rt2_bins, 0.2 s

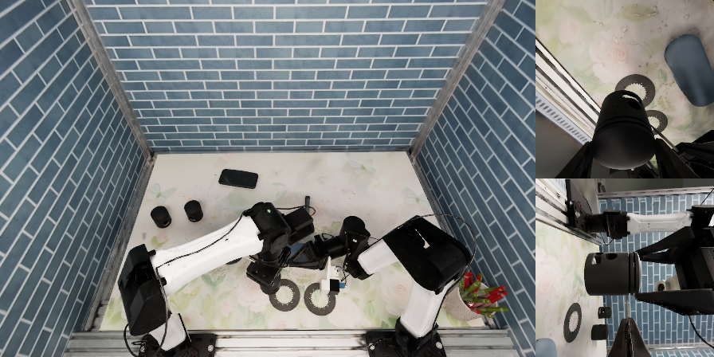R 182 -7 150, -32 95 0, 1 1 100, 2. L 142 58 176, -1 0 -100, 85 -52 -1, 56. Camera -130 62 889, 64 0 -77, -1 -100 0

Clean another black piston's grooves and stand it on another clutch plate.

0 127 128 130 129 126 128 255 128 128 128 128 128 128 211
